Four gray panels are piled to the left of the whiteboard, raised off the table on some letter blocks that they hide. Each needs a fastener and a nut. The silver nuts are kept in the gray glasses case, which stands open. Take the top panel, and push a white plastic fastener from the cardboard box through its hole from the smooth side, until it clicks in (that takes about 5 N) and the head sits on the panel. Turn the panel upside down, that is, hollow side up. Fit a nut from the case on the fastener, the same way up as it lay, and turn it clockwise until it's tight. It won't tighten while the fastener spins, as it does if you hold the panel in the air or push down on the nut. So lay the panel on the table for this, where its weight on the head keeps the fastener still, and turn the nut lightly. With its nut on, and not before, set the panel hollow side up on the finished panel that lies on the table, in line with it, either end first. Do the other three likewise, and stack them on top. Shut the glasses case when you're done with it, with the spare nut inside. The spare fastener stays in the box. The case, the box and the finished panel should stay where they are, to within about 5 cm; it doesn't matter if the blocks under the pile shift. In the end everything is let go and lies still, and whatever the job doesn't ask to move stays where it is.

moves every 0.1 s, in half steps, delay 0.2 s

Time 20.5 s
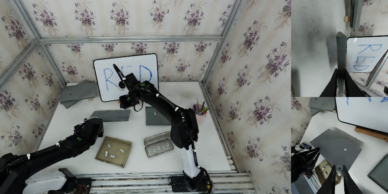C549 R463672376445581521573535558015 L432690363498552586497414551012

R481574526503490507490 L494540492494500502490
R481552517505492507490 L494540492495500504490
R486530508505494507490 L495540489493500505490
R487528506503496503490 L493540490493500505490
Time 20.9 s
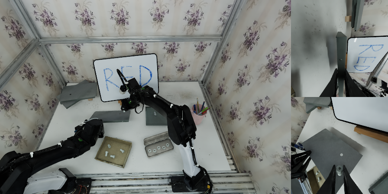C549 R462685380442579518570537561015 L432692363498551586496414551012

R489532505 L493540488492500506490
R490538502 L492540486492500506490
R491538499497500499490 L492542486492500506490
R490536498 L492542486492500506490
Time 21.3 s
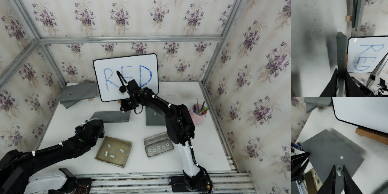C549 R461688382440578518568538563015 L432693363498551586497414551012

R490534498 L492542486492500506490
R491530499497500499490 L492542486492500506490
R493528499 L492540486492500506490
R495524498 L492538486492500506490
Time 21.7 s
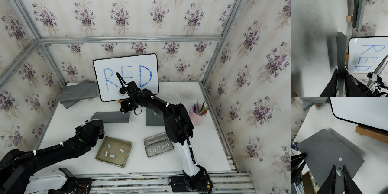C549 R460692382441579518569538562015 L432694363498551586497414551012

R495516498 L492536486492500506490
R495512498 L492536486492500506490
R495510498 L492536486492500506490
R496512495 L492536486492500506490
